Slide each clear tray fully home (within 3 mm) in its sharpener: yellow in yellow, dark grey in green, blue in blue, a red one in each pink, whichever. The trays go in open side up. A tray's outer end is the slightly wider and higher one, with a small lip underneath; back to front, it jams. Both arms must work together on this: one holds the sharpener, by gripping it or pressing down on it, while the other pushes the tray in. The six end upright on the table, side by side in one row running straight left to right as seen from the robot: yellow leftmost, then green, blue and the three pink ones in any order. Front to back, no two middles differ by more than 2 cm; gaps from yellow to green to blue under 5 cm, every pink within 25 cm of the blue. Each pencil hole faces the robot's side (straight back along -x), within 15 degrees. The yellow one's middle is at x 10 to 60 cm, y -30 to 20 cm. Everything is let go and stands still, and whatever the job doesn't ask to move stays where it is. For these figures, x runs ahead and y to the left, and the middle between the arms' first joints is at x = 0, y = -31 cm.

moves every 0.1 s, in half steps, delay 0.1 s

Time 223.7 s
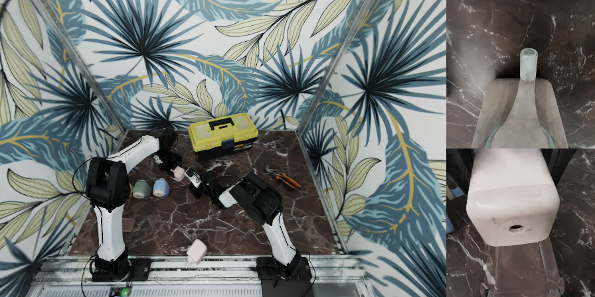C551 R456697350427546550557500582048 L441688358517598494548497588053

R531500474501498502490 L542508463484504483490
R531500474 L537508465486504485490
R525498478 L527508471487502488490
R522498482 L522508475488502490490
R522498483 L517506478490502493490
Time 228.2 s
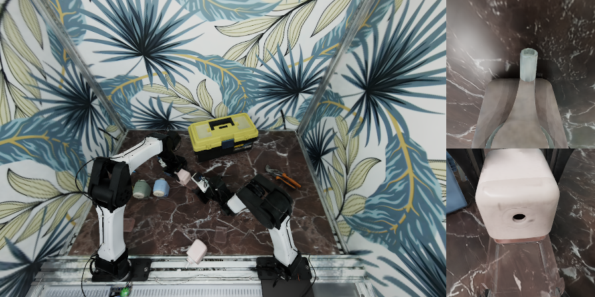C551 R465696344426545549556500583047 L448688354527595487550498587053

R499496502 L488504499
R499496502 L488504499
L488504499
L488504499
R494496505 L488504499
R489494507 L488504499
R485496510 L488504499
R480498513 L488504499
R475500515 L488504499
R472504519 L488504499
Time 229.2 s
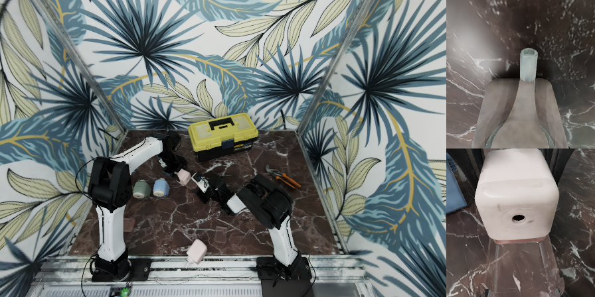C551 R465696344426545549555500583047 L448688354527595487550498587053

R471508521 L488504499
R470510523 L488504499
R470510518 L488504499
R470508518 L488504499
R470508516 L487504500
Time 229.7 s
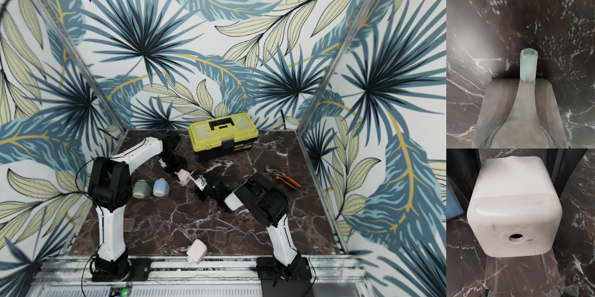C551 R462696347425545549555500584047 L448688354527595487550498587053

R470508516 L488504499
R470508516 L488504499
R470508516 L486504498
R470508516 L485504500
R470508516 L485504500
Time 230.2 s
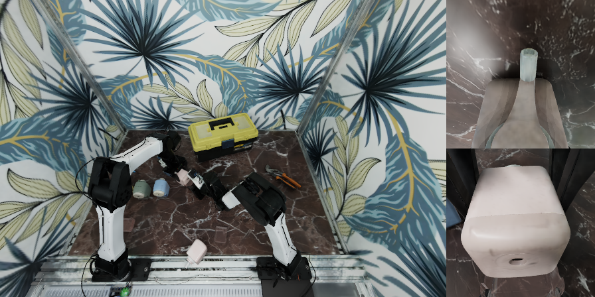C551 R458696349425545549554500584047 L448688354527595487550498587053

R475508513 L485504500
R473508513 L485504500
R473508515 L485504500
R475508513 L485504500
R480508511 L485504500
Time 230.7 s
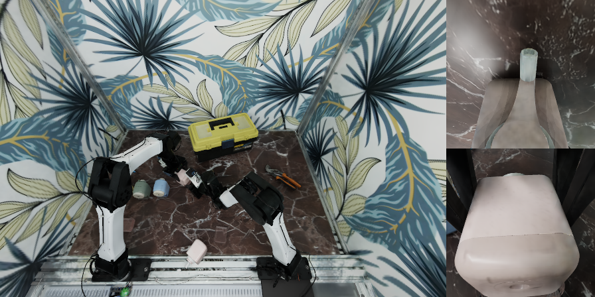C551 R456696350425545549554499584047 L449688354527595487550498587053

R483508508 L485504500
R483508508 L485504500
R485508508 L485504500
R488506507 L485504500
R489506507 L488504499
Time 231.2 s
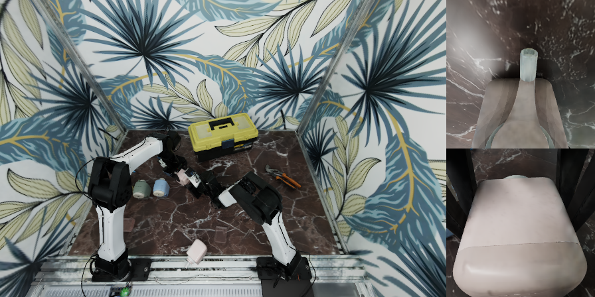C551 R455696350425545548554499584047 L448688354527595487550498587053

R489506507 L488504499
R489506507 L488504499
R494506505499504502525 L488504499
R499506502499504502525 L488504499
R507506498499504502523 L488504499
R517514486 L488504499
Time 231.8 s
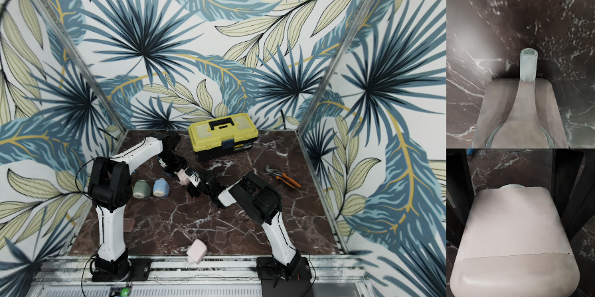C551 R454695352425543550555499584071 L448688354527595487550498587053

R538522472495500496500 L488504499
R555524462493500496500 L488504499
R557514463495500496500 L488504499
R535492479 L488504499
R521486492 L488504499
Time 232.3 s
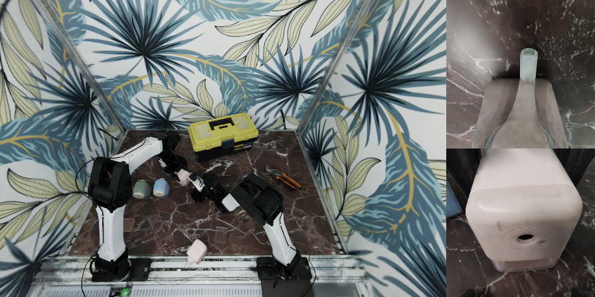C551 R460698346426545549555500583072 L448688354527595487550498587053

R512492495500500500484 L488504499
R512498493498498499484 L488504499
R513502491497498497491 L488504499
R513502491 L488504499
R511502493 L488504499
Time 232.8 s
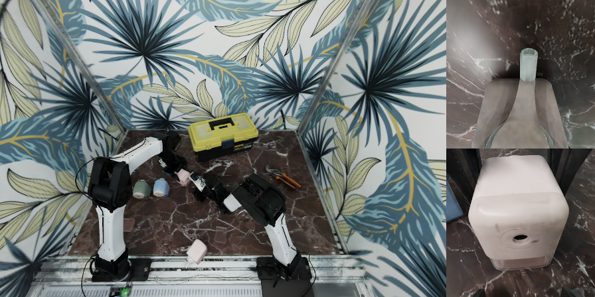C551 R461697347425543550556500583056 L448688354527595487550498587053

R506504493 L488504499
R501510496497498497460 L487504500
R499510498497500497460 L488504499
R488508507499500498472 L488504499
R480506511499500498492 L487504500
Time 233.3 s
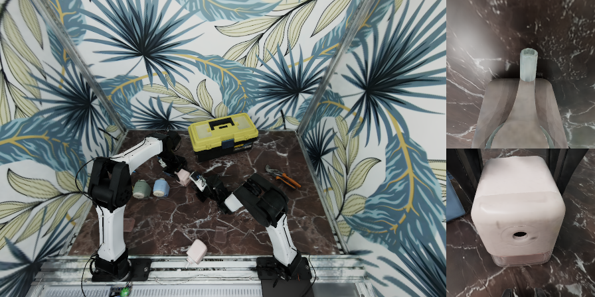C551 R462696346425544550555501583016 L448688354527595487550498587053

R472504517 L488504499
R472506517 L487504500
R479516515 L487504500
R481528509 L485504500
R481534507495502494500 L485504500
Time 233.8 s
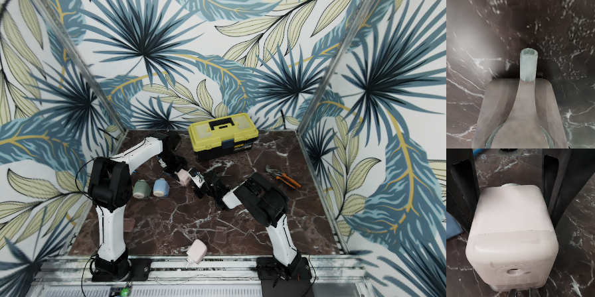C551 R459693349424542550555500583010 L448688354527595487550498587053

R477534508495502494500 L487504500
R480530504 L487504500
R480524503 L485504500
R481518501 L486504498
R481516501 L488504499
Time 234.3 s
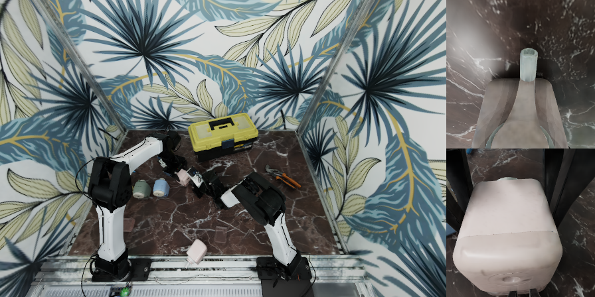C551 R458695350425544550555500583010 L448688354527595487550498587053

R481516501 L487504500
R481516501 L485504500
R483512501 L485504500
R483504501 L488504499
R483498501 L487504500
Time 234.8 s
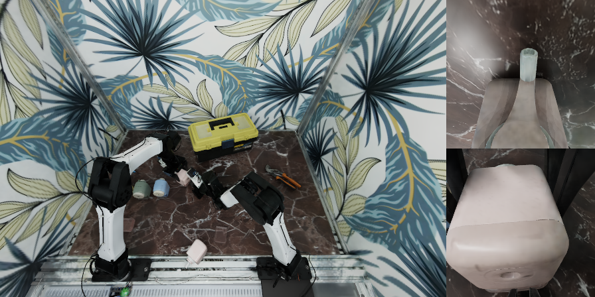C551 R458697350426546549556500583010 L448688354527595487550498587053

R484494504 L487504500
R484494504 L485504500
R484494504 L487504500
R500492492 L487504500
R518492480 L488504499
R517466465501494502540 L487504500
R514440454500490500540 L487504500
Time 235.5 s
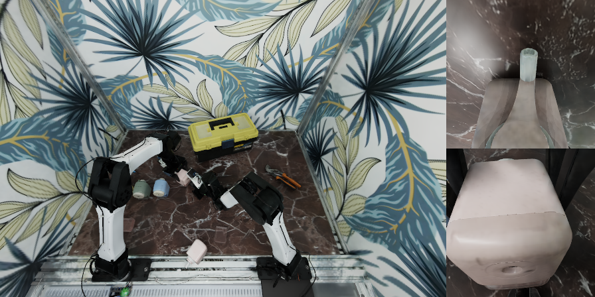C551 R459698349427546550556500583018 L448688354527595487550498587053

R503430463499490502532 L485504500
R493428454500486500512 L485504500
R494448442495484496506 L485504500
R496460430492482491500 L487504500
R484458426493478494500 L486498498498498506490
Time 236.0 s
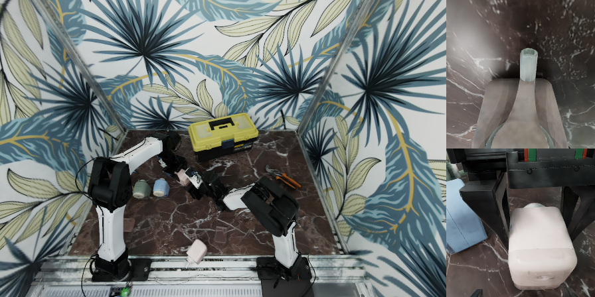C551 R457684343423543546551501586059 L448688354527595487550498587053

R474458427497476497500 L485494495496498505490
R467460428499476498500 L483488493496498507490
R476472447501482498500 L485488494496500507490
R464468452502482501500 L483480493496500507490
R451468454505480506500 L480472496498498506490
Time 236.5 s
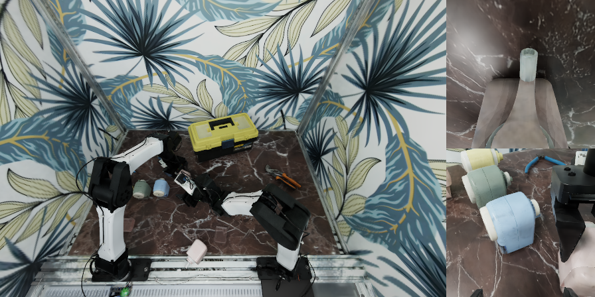C551 R451677330418545535540502592059 L449689353527595485550499586053

R437466444505476506500 L480464498498498506490
R429480437505474506517 L478456498500504506490
R428498439503476503517 L477448499503512505490
R429518444502478501509 L476442503507518504490
R430532446500480500500 L474436503510526503490
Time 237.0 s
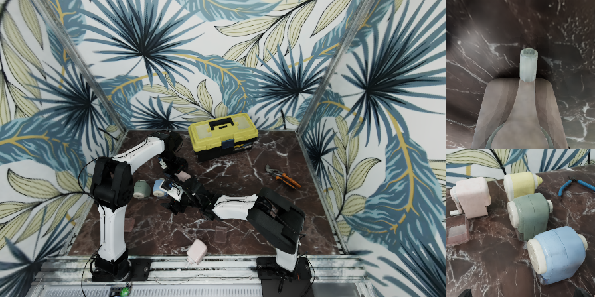C551 R438671320412540525527501596076 L449687350526594479554504584053

R429530450501480502500 L473436500512532503490
R428526454503480503500 L471438498512534503490
R428528456503482505500 L471442498511534505490
R430532456503484505500 L471444500513532506490
R431540457503484505500 L470446504513532506490
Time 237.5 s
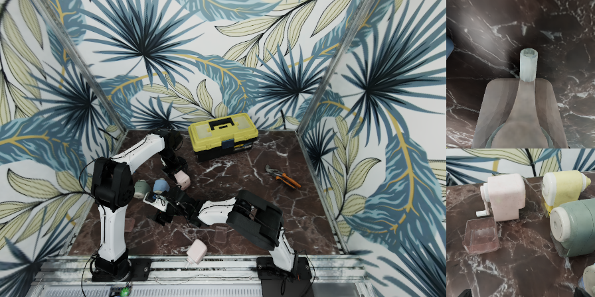C551 R423678310409540514516501599076 L449683347524594474568503573053

R435548458503486503500 L467452505513532506490
R439554461503488503500 L467454505515532506490
R442554464503488503500 L467456505515530506490
R449560468501490502500 L466458502515534506490
R453564469502492501500 L466456502515540506490
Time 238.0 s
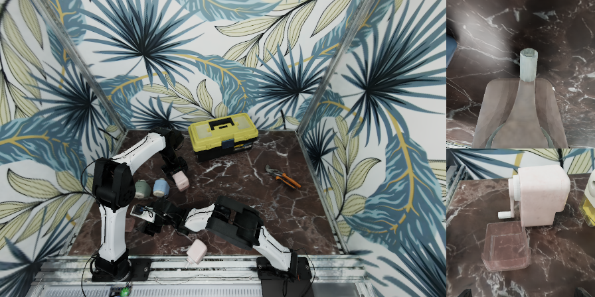C551 R410688301408539506507501600076 L449681344520594471581501558053

R470546481502494501500 L466456502515544506490
R484526489 L466456502517546507490
R496506499 L464462502515546506490
R496496505 L462466501515546506490
R499500504 L462470501515546506490
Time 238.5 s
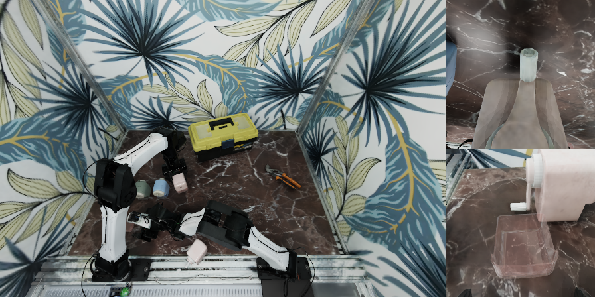C551 R406695298408540503504501600076 L448679341513594468594499535053

L462476501515546506490
R499504502 L463484499515544506490
R501506502 L463488499515542506490
R501508502 L464488502515534506490
R501506502 L467484507517526505490
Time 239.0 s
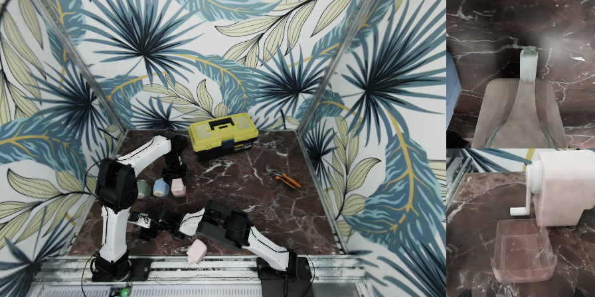C551 R405694298408539503504500600076 L447683337505593464599498510053

R501504502 L472484517520516504490
L474484526522510504490
L478480533524506503490
L477480535524504503490
L478480533522502502490
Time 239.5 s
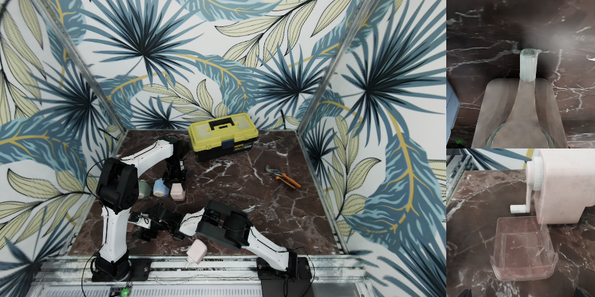C551 R406695298408539503504500600076 L446688335502593463600498502053

L476480531522502504490
L478484531520502504490
L478488533520502504490
L478490533520502504490
L478494533520502504490
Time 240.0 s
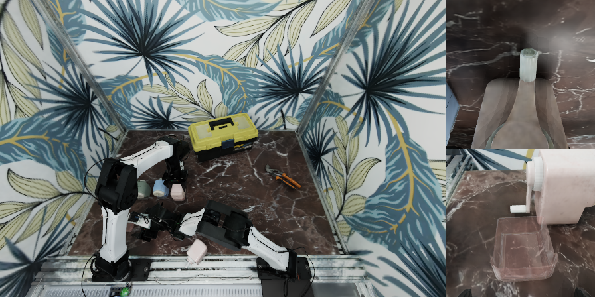C551 R406695298408539503504500600076 L446688335503593464600498501053

L478496533520502504490
L478498533517502505490
L478500533517502505490
L478502533517502505490
L478502533517502505490
L478502533517502505490
L478502533517502505490
L478502533517502505490
L478502533517502505490
L478502533517502505490
L478502533517502505490
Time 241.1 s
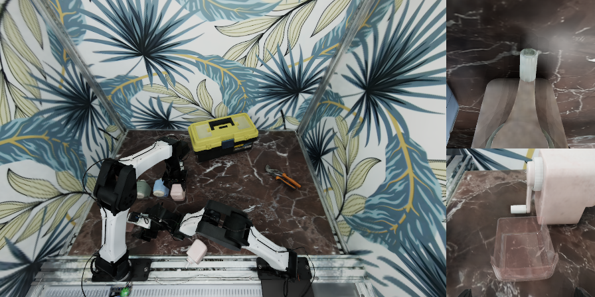C551 R406695298408539503503500600076 L446688335503594465600497501053

L478502533517502505490
L478496533517502505490
L478490533517502505490
L478486533517502505490
L478482533517502505490
L478482533517502505490
L478482533517502505490
L478482533517502505490
L478482533517502505490
L478482533517502505490
L478482533517502505490
L478482533517502505490
L478482533517502505490
L478486533517502505490
L478488533517502505490
L478490533517502505490
L478492533517502505490
L478494533517502505490
L478496533517502505490
L478498533517502505490
L478498533517502505490
L478498533517502505490
L478498533517502505490
L478498533517502505490
L478498533517502505490
L478498533517502505490
L478498533517502505490
L478498533517502505490
L478498533517502505490
L478490533517502505490
L478482531517502505490
L478474533517502505490
L475466536519502506490
L471464541521502506490
L470460545525502507490
L467458549526502510490
L465458554529502509490
L463458556529500509490
L465458554529500507490
L469456549527500506490
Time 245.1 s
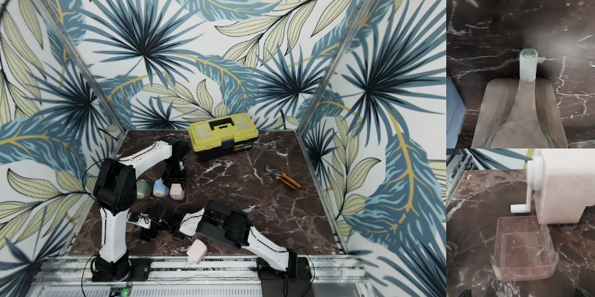C551 R406695298408539503503500600076 L445688336501595468600499499053

L469456547525500505490
L469456547525498505490
L469456547525498505490
L469456547525498505490
L473458542524498505490
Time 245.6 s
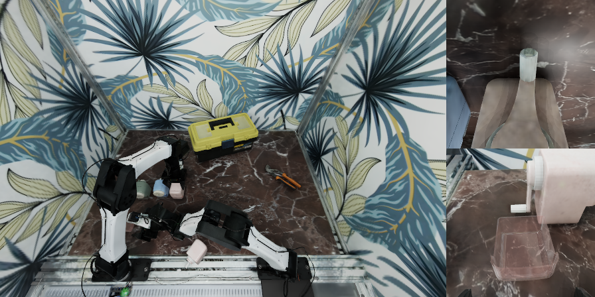C551 R406695298408539503503500600076 L444688338500595470600500499053

L484462526518500503490
L492476512510502503490
L498492501
L499504496
L500506492
